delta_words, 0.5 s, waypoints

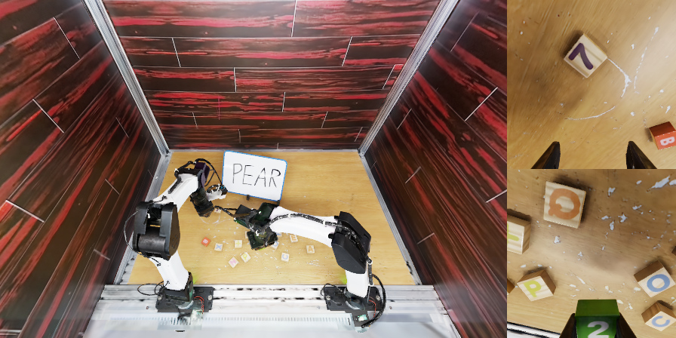R 28 823 283, -2 100 -1, 94 2 34, 29. L -215 816 430, -1 100 -1, 54 0 -84, 52. Camera 891, 0 78 63, 100 0 0

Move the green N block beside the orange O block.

R left 47 down 23 away 24 cw 19 tipright 2 close 29 L close 1
